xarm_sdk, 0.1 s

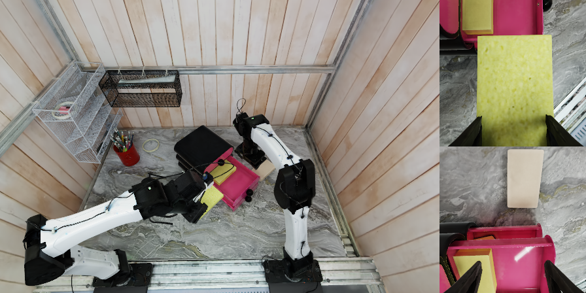R 389 -180 156, 8 -8 -99, -74 -67 -1, 74. L 177 27 208, 34 -33 -88, -70 -71 0, 63. Camera -123 -49 880, 64 0 -77, -2 -100 -1
right.set_servo_cartesian([388.7, -179.8, 155.5, -179.6, -6.2, -48.0])
right.set_gripper_position(673)
left.set_servo_cartesian([176.7, 27.4, 207.7, -179.8, -28.5, -44.8])
left.set_gripper_position(568)

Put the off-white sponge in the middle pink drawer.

right.set_servo_cartesian([406.4, -208.6, 153.9, -180.1, -5.9, -47.1])
right.set_gripper_position(708)
left.set_servo_cartesian([176.6, 27.7, 207.5, -179.9, -28.5, -44.7])
left.set_gripper_position(527)
